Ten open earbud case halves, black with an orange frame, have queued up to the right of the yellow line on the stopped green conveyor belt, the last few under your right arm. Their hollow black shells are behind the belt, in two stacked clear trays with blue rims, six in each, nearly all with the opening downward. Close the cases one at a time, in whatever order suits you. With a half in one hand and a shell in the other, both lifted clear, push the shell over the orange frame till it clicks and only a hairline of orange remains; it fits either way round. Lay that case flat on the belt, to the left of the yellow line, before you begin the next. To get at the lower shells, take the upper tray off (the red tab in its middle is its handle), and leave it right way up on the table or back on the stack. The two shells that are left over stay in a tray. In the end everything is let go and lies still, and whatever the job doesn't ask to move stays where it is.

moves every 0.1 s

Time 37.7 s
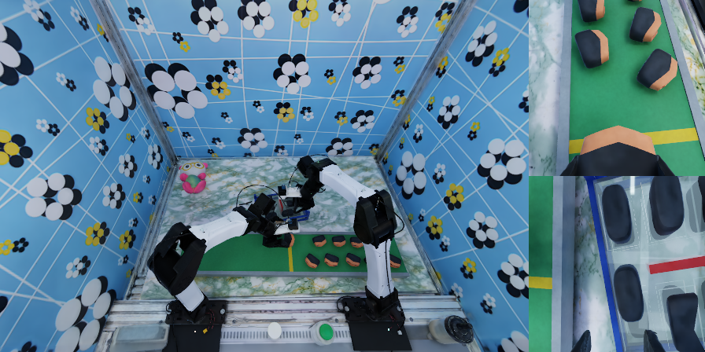C550 R529700367462592486497514599038 L520699333570571491490497401052

R491496504510489499500 L503481503503500497490
R494498506510491499500 L502484502503500498490
R493499507510491499500 L502485502502500498490
R492501505509490498500 L502483503503500498490
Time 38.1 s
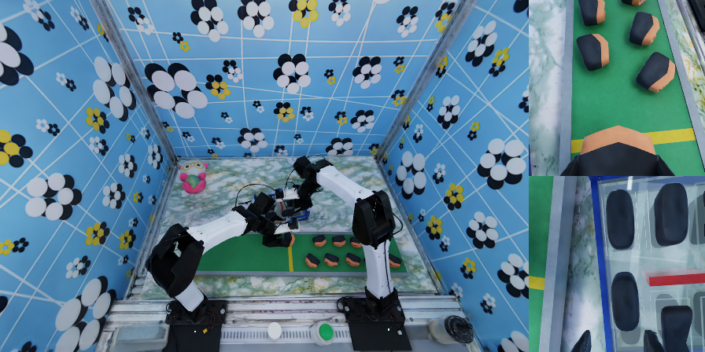C550 R527701368465593489488507599038 L520698333570571491490497401052

R492503504508490498500 L503483503503500498490
R494502504506493498500 L503483503503500498490
R496502504505495499500 L503485503503500498490
R498501504503497499500 L503486503503500498490
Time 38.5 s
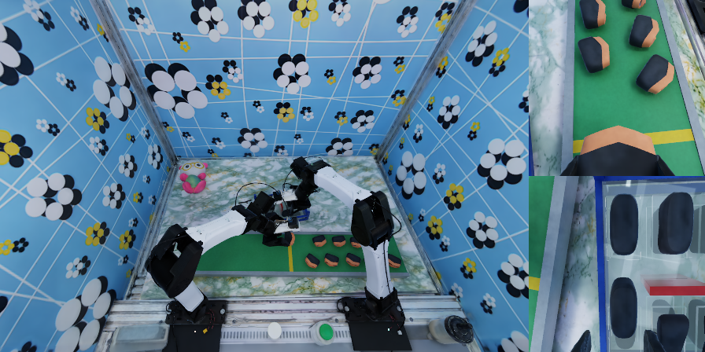C550 R526701368467594491483503598038 L520697333570571491490498401052

R498501504503498500500 L502487503503500498490
R498501503 L502487503503500498490
R497501503 L503487503503500498490
R498501501 L503489503503500498490
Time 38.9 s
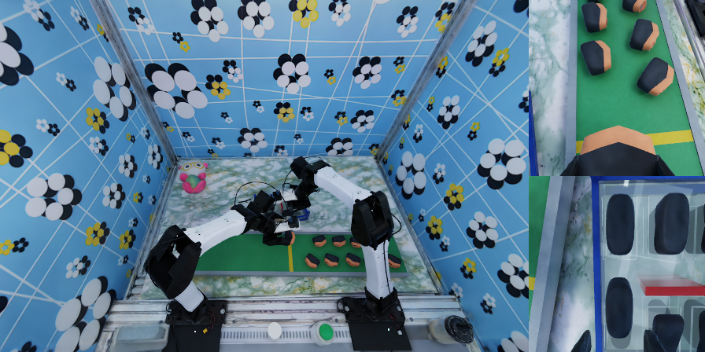C550 R526701369467594493482501598038 L520694333571570492490499401052

L502493502
hold
hold
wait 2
R501508499
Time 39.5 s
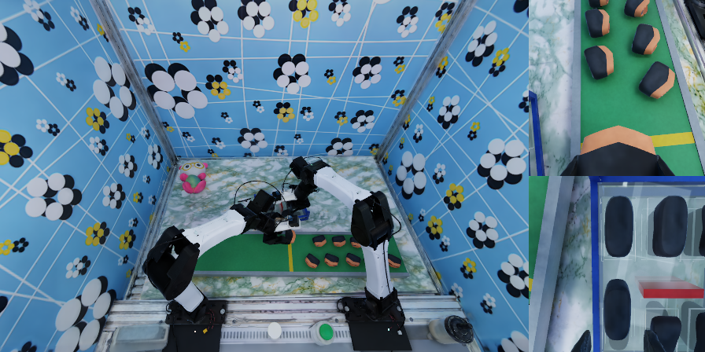C550 R525702369467594493481500598038 L521693333572570493490501401052

R501513499499500499500
R501514499
R500513500
R499512500
